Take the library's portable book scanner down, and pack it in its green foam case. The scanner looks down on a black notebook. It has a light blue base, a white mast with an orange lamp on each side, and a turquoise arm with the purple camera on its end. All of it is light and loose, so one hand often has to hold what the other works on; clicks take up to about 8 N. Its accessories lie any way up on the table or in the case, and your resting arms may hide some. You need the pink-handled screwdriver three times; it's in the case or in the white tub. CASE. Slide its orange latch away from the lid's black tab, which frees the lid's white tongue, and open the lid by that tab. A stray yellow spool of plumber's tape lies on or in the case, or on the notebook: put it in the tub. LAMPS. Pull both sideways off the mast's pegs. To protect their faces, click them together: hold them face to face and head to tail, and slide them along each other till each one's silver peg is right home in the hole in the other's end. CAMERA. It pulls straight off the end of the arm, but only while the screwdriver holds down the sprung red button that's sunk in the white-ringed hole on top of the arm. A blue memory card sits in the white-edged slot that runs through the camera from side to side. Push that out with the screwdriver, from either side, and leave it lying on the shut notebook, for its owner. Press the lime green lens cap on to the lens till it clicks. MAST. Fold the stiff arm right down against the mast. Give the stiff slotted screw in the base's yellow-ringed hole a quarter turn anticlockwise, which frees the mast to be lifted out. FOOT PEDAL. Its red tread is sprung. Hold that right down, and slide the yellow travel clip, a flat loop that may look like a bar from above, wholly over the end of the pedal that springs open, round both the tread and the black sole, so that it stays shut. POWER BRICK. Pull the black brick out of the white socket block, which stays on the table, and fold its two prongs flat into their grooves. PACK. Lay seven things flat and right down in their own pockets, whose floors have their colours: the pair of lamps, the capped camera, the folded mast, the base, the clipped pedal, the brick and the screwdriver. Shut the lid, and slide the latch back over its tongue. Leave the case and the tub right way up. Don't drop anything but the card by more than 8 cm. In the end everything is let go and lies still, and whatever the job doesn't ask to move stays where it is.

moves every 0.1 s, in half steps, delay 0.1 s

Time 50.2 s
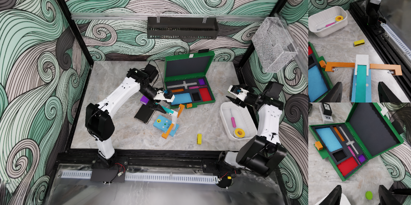C560 R596679373449547572545443569056 L515681349568564464451503413052

R433472490540462495500 L510502486491506496500
R417476483544454494494 L502492487491504496500
R412474478546452494494 L499494486489502496500
R410476474548450493500 L499494486489502496500
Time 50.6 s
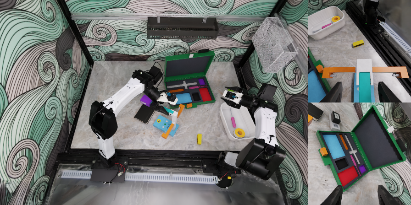C560 R587680371439540568533434568052 L518684348567564462448504415052

R409478468548450495500 L499494486489502496500
R410482464548450497500 L499494486489502498500
R411486462548450497500 L498498488492502500500
R411488458548450497500 L497500493494500501500
